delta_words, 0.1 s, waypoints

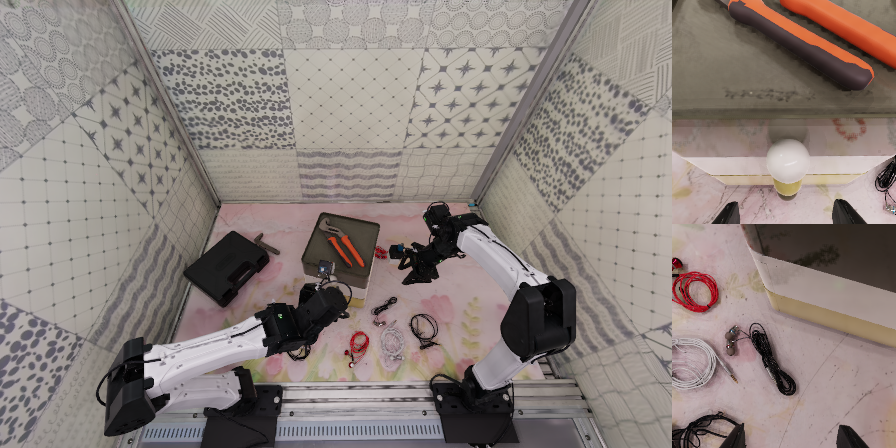R 200 711 393, -53 85 -7, -5 5 100, 49. L -26 676 331, 21 57 80, 97 1 -26, 50. Camera 878, 0 77 64, 100 0 0

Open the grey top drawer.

R left 14 down 40 near 10 tipaway 1 ccw 13 tipleft 3 close 1 L tipaway 0 close 1
